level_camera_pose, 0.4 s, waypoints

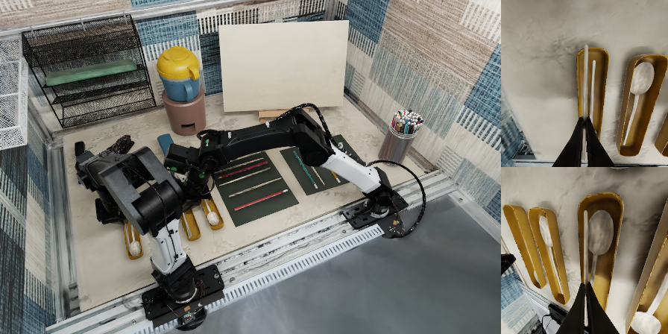R -196 815 575, -41 90 -12, 84 42 35, 4. L -353 802 526, -7 99 9, 94 3 35, 4. Camera 851, 0 74 67, 100 0 0
R451704394459590488584542535004 L412700382493599509594503535004

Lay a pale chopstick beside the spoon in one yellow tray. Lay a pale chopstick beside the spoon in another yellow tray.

R451703394457589487582544536000 L412700382493599509594503535000
